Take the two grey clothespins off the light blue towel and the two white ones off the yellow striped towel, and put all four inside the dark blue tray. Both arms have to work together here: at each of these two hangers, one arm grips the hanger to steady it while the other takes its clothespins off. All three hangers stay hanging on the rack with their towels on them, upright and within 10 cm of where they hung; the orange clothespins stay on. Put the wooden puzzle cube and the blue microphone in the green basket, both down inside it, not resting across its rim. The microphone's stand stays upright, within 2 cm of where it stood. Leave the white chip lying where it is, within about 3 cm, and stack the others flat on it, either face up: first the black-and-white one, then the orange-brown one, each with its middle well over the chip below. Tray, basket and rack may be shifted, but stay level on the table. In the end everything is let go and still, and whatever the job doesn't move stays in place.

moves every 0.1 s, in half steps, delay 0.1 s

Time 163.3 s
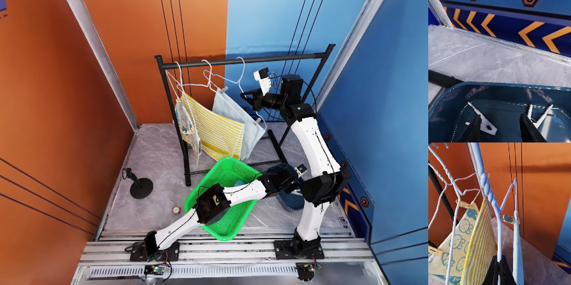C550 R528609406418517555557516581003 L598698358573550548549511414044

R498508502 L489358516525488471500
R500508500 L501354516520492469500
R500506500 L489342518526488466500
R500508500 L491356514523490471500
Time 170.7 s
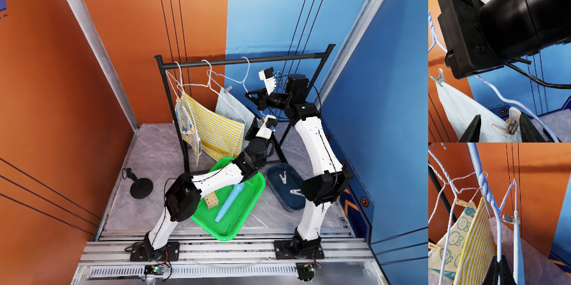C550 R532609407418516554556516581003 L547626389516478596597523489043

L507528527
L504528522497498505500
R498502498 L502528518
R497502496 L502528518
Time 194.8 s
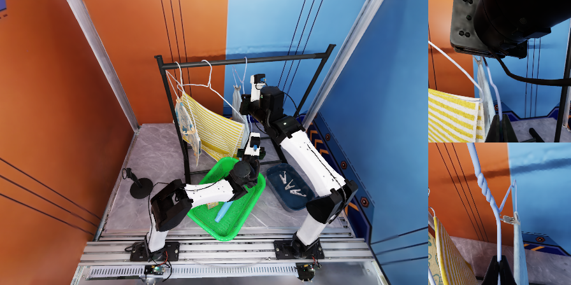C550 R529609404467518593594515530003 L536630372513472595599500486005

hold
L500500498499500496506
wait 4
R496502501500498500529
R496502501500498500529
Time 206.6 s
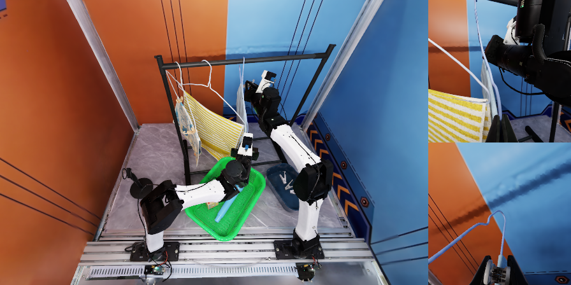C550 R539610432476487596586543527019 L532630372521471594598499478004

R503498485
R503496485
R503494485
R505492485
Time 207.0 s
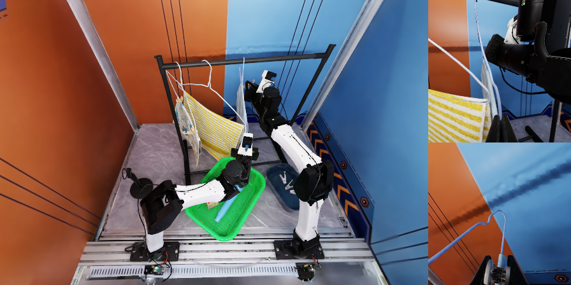C550 R539611431475488596586543527019 L532630372521471594598499478004

R506488487
R504490491
hold
R498506502
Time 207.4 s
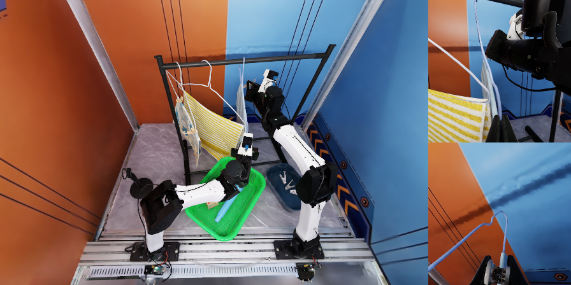C550 R539608429474488596586543528018 L532630372521471594598499478004

R499508504
R499506504
R499504504
R499506504
R498504502
R499504504
R499504504
R498504502
R502504491502500500490
R508504480
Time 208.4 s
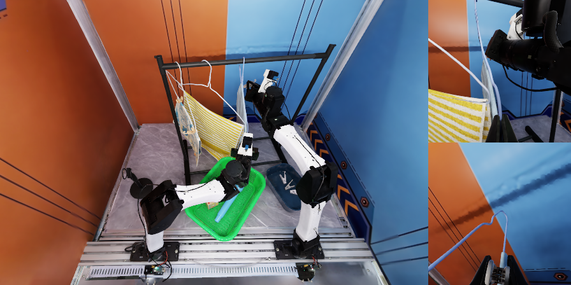C550 R539609429474489596586543528018 L532630372521471594598499478004

R512504469504500501490
R518480456509500502490
R529472441511500504490
R537472431513500504490
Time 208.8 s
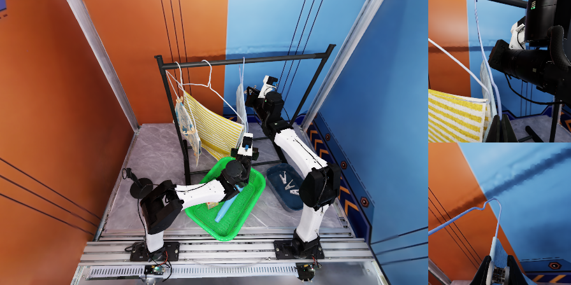C550 R541615426474493596587543526018 L532630372521471594598499478004

R545492428506500501490
R545504430502500498490
R532502447
R528508444495498493490
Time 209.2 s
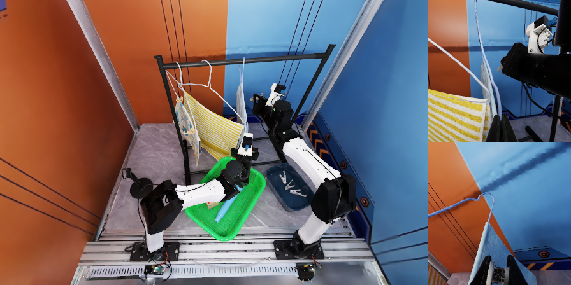C550 R548619416475495597587543525018 L532630372521471594598499478004

R524514436489496486490
R525518432485496485490
R530532433480496482490
R530552443474496481490
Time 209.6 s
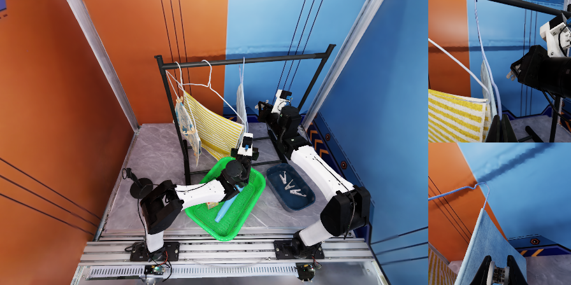C550 R552621407474502597589540523018 L532630372521471594598499478004

R528572454470498482490
R528586458466498480490 L500498500500502500529
R528592458466498480490 L500498500500502500529
R531584459468498482490 L500498500500502500518
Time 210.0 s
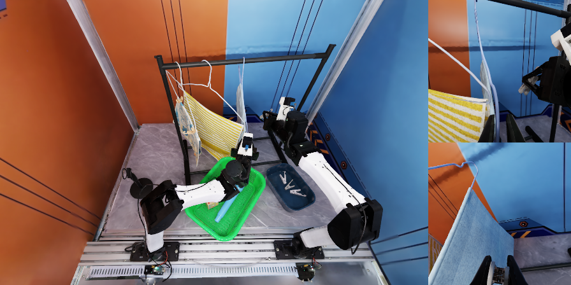C550 R557631400474517595592536518018 L532630372521471594598499478023

R531580459468498482490 L500498498500500498500
R531580459468496482490 L498496498
R529578460470496483490 L496496499
R530582457468496484490 L490498490502498498500
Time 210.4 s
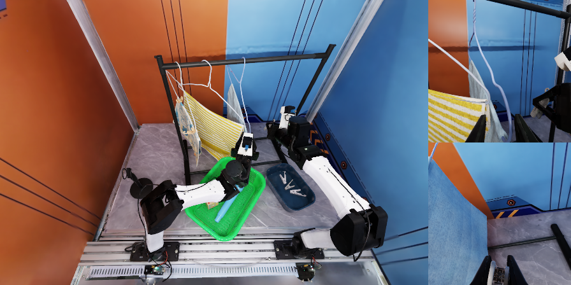C550 R562643395476535591594531512018 L532630372521471593597499478032

R532582457468496484490 L487500478
R530576457468496484490 L482500471502496498500
R532578457468496484490 L477498456501494496500
R532580455466496482490 L466490443503492493500
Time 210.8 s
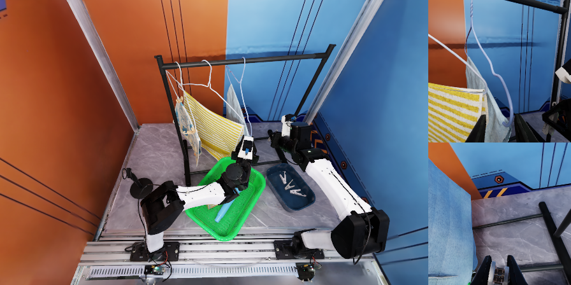C550 R568655389479551584596526508018 L533634369523472593597500477032

R530574457468496484490 L460482443504492491500
R532576455466496484490 L455478438504492489500
R532580455466496484490 L453480436504490489500
R530578457467496486490 L453484440502490489500
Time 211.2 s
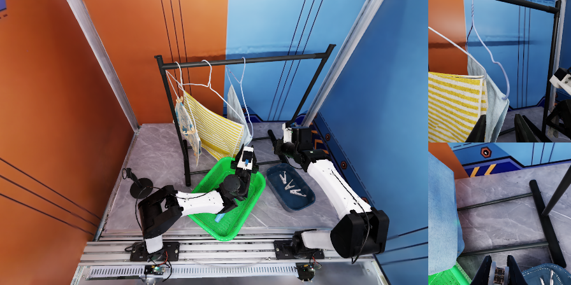C550 R573666384483565575598520504018 L531637360523472593597501476032

R530584457464496485490 L461492436503492493500
R531588459462496485490 L465498436501494496500
R527586462463496487490 L468500441
R529592460460496485490 L470490463501494494500
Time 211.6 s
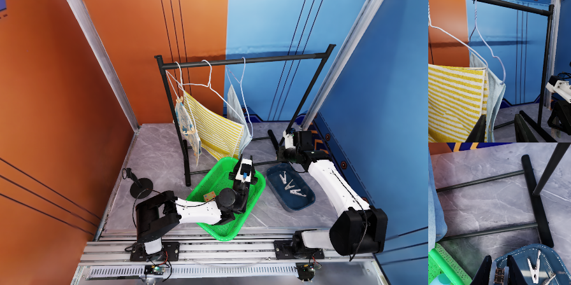C550 R578676378487576564599515502018 L530640349524472593597501475032

R530592457458496486490 L471480485501494494500
R527580462463496487490 L471478500501492494500
R529586462460496485490 L474480501499494494500
R527590462458496484490 L476482503499494496500
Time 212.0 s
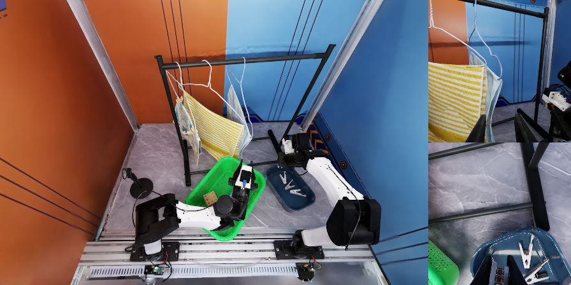C550 R582687374491586550599510501018 L529640345525471593597500475032

R524580465462496485490 L478484502499494496500
R517586474462496485490 L482486504500494498500
R513584485467496486490 L491494504
R510572490473496487490 L495500503
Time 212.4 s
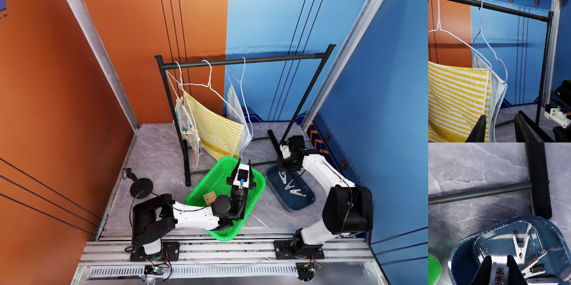C550 R585699371495594534600505501018 L527638345522471593597498476032

R509562492482498491490
R507546496493498493490
R504544497497498495490
R504548491493498495490
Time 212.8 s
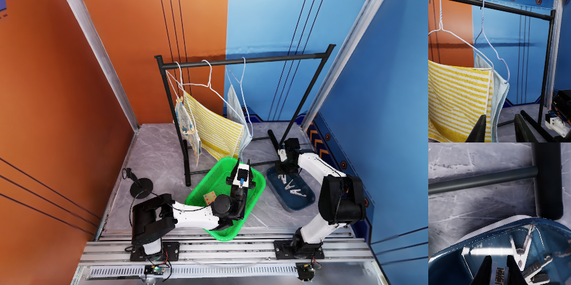C550 R586707371498596527600502500018 L526638345521471593597499478032

R502544489493498495490
R502538491493498497490
R502534489493498497490
R502532489493498497490
